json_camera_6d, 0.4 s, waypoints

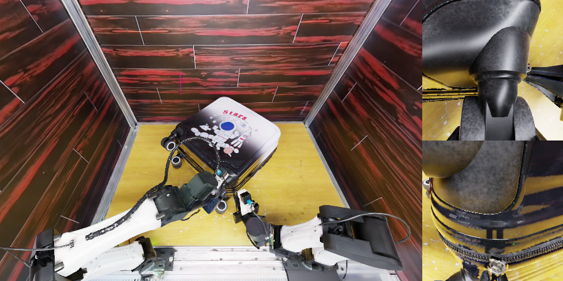R 105 234 695, -37 -56 74, 92 -30 23, 8. L 16 193 624, 47 10 88, 70 56 -44, 54. Camera 797, -1 -63 -78
{"right": {"position": [0.105, 0.234, 0.695], "rotation": [-0.091, -0.769, -0.633, 0.924, -0.303, 0.235], "gripper": 0.008}, "left": {"position": [0.016, 0.193, 0.624], "rotation": [0.534, -0.822, -0.197, 0.700, 0.561, -0.442], "gripper": 0.054}}

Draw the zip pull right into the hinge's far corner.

{"right": {"position": [0.135, 0.218, 0.708], "rotation": [-0.203, -0.777, -0.596, 0.772, -0.501, 0.391], "gripper": 0.004}, "left": {"position": [0.017, 0.192, 0.624], "rotation": [0.536, -0.821, -0.197, 0.693, 0.561, -0.453], "gripper": 0.013}}
